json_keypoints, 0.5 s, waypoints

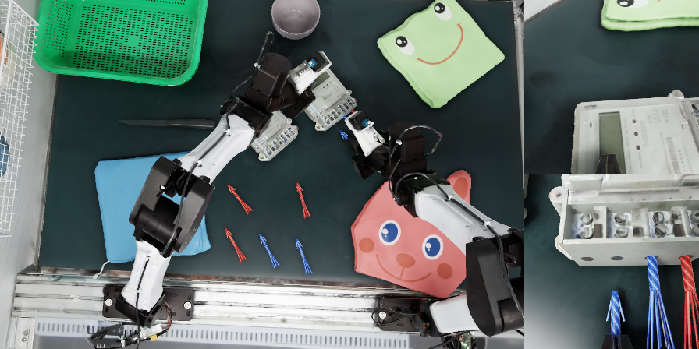R 384 -143 20, 50 46 -74, 64 -77 -4, 5. L 510 -39 64, 48 -66 -57, -81 -58 -1, 0. Camera 175 59 940, 13 1 -99, 4 -100 0
{"right": {"points": [324.2, -198.1, 108.1, 375.9, -133.8, 20.1, 392.0, -153.0, 19.1]}, "left": {"points": [452.6, 40.4, 132.1, 502.3, -45.1, 63.4, 518.6, -33.5, 63.7]}}

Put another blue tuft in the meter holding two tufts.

{"right": {"points": [329.7, -193.6, 116.0, 387.9, -131.1, 31.1, 400.7, -146.5, 30.9]}, "left": {"points": [451.0, 41.4, 126.7, 498.2, -43.3, 55.4, 514.6, -31.8, 55.4]}}
